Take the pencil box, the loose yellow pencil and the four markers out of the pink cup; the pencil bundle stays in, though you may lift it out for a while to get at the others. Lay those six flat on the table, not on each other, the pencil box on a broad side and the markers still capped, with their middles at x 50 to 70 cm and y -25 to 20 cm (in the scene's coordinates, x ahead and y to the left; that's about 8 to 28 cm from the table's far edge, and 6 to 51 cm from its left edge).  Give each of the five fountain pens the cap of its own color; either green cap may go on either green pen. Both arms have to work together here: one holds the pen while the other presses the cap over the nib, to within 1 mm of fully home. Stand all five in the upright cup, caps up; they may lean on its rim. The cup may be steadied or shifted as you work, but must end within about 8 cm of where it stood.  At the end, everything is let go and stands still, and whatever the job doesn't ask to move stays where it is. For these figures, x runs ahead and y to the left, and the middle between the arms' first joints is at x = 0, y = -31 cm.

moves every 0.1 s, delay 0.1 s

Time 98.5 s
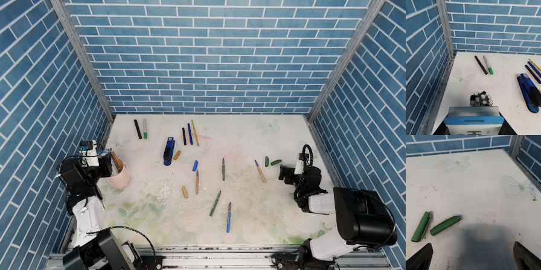C550 R603707374511546588599501487091 L404668364496533594600497505045

L504444471502503501490
L505450479502503502490
L506464490501504501490
L505472495501504501490
L504481497502503501490
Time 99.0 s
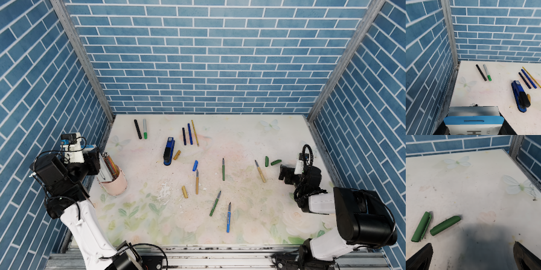C550 R603707374511546588599501487091 L403648356495531595600498506045

L503487498502503502490
L501490499502502502490
L501489500503502503490
L500487500504502504490
L500485501504502504490
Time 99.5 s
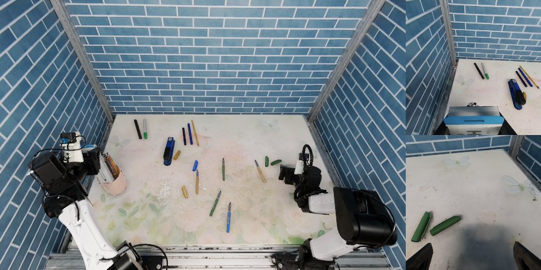C550 R603707374511546588599501487091 L404648355496533594600496505045

L500486501504502504490
L500488501504502503490
L500494501503501502490
L500497501
hold
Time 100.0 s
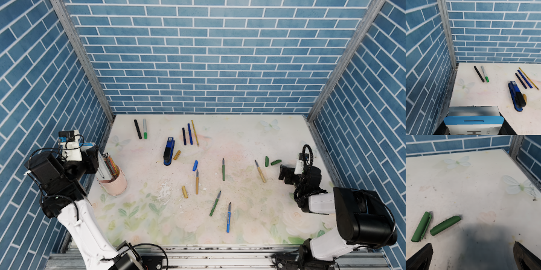C550 R603707374511546588599501487091 L404644355497530595600499503044

hold
hold
L501502500
L501503499
L500503499
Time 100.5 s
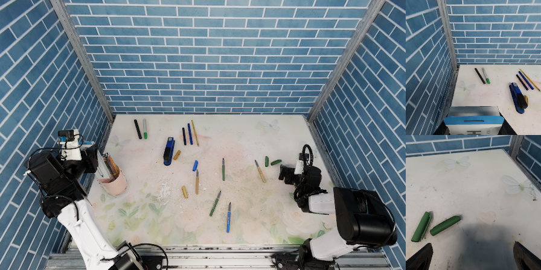C550 R603707374511546588599501487091 L404643355497528596600500503044

L500503499
L501503499
L501503499
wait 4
L511504516494497500490
L522507531489494500490
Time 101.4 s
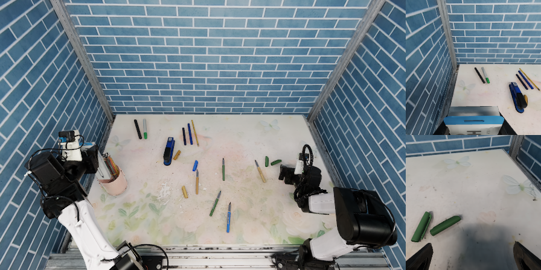C550 R603707374511546588599501487091 L404644355496529596600500504044

L534507544486495500490
L531504546486493499490
L522508546486490499490
L517513546486490499490
L511522548485490500490
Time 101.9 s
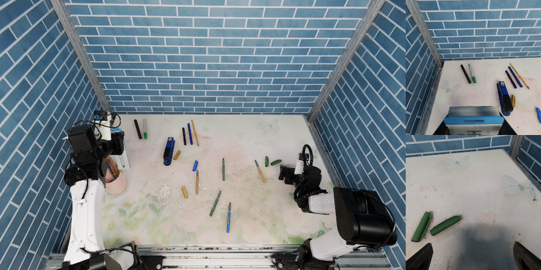C550 R603707374511546588599501487091 L423647374502543590600500498044

L507527550485491500490
L504531551485491500490
L504533551485492500490
L504534550485493500490
L506534550485494500490
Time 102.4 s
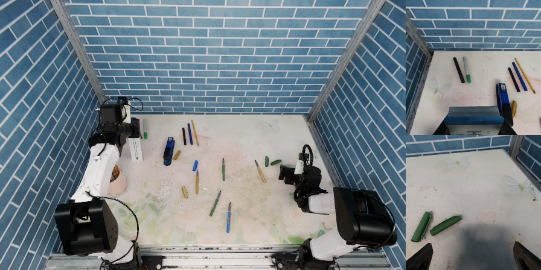C550 R603707374511546588599501487091 L430659396499559580600499502044

L507536549484495500490
L508538548483496501490
L509539550484496501490
L509540553485496501490
L507546542487496501490
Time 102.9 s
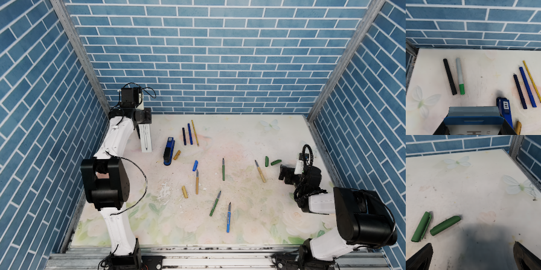C550 R603707374511546588599501487091 L434671420499571571600498504044

L503552529488496501490
L497560518490496501509
L493559522493496501500
L492555525496497501500
L492550530499497502500
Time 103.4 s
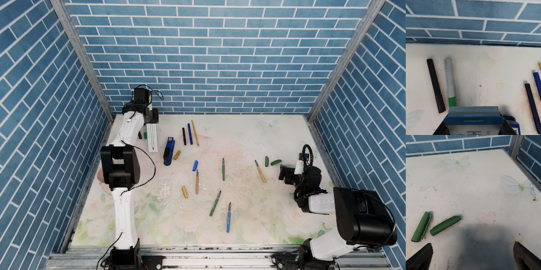C550 R603707374511546588599501487091 L436690434498578563600498505045

L494550524499498502500
L495556520499498502500
L495556513497498501500
L495554507496498501500
L495549503495498501500
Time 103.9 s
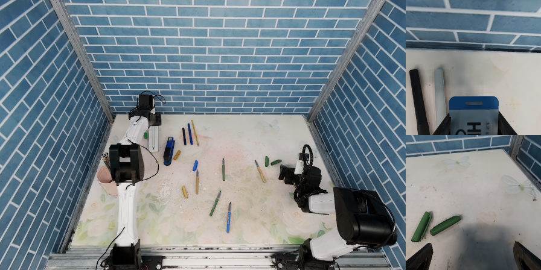C550 R603707374511546588599501487091 L436704443498576565600498505045

L495544501495498501500
L495538499495498501500
L495535497495498501500
L495531496494498501500
L495529495494498501500
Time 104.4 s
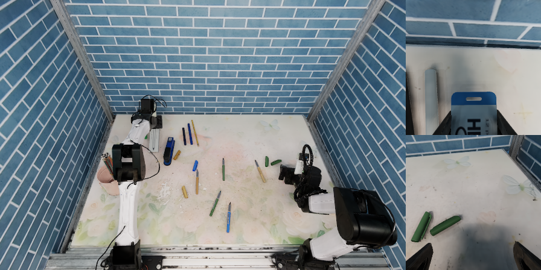C550 R603707374511546588599501487091 L436711445498575566600498505045

L495528495494498501500
L495527495494498501500
L495527495494498501500
L495526495494498501500
L495523495495498501500
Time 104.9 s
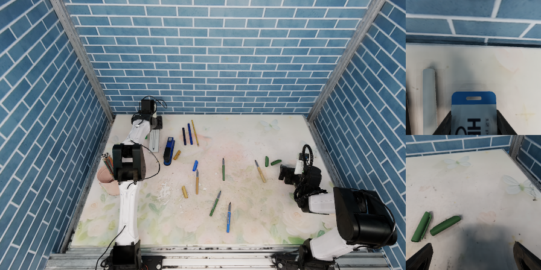C550 R603707374511546588599501487091 L436713445498576565600498505045

L495514496496498501500
L496502497
L497496499
L498494501
L498494501
